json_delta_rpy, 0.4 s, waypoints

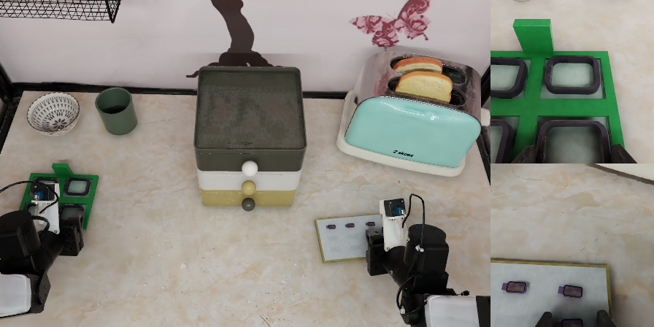R 376 -278 24, 79 14 -59, 17 -99 0, 33. L 406 352 23, 84 -2 -54, -2 -100 1, 49. Camera 5 0 867, 54 -1 -84, 1 -100 2

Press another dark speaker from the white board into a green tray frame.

{"right": {"position": {"x": 0.1, "y": -0.1, "z": 0.2}, "rotation": {"roll": 0.0, "pitch": -0.1, "yaw": 0.0}}, "left": {"position": {"x": 0.3, "y": 0.1, "z": 0.4}, "rotation": {"roll": 0.0, "pitch": -0.2, "yaw": 0.0}, "grip": 0.36}}
